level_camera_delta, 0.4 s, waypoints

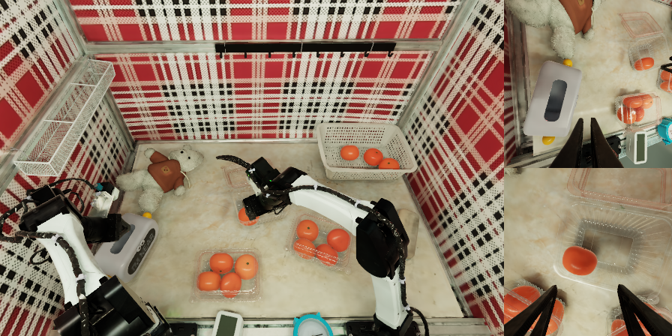R 23 776 468, -25 93 27, 88 10 46, 84. L -349 680 347, 27 86 44, 96 -27 -6, 12. Camera 890, 0 77 64, 100 0 0

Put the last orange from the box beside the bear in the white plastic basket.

R492495486502496503501 L500500500500500500499
